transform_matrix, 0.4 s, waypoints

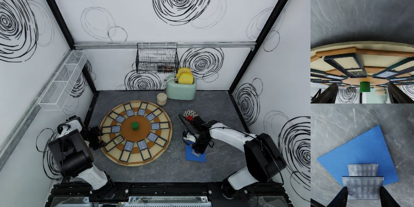R 219 -192 49, -1 0 -100, 81 -58 0, 51. L 264 385 77, 22 -42 -88, 88 48 -1, 74. Camera -123 66 885, 64 0 -77, 0 -100 0
right matrix: 0.585 0.811 -0.006 0.219 0.811 -0.585 -0.002 -0.192 -0.005 -0.004 -1.000 0.049; gripper: 0.051
left matrix: -0.432 0.876 0.216 0.264 0.770 0.483 -0.418 0.385 -0.470 -0.014 -0.883 0.077; gripper: 0.074

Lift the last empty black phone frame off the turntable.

right matrix: 0.585 0.811 -0.007 0.219 0.811 -0.585 -0.003 -0.192 -0.006 -0.004 -1.000 0.049; gripper: 0.046
left matrix: -0.540 0.789 0.295 0.240 0.691 0.615 -0.380 0.377 -0.481 -0.002 -0.877 0.080; gripper: 0.075
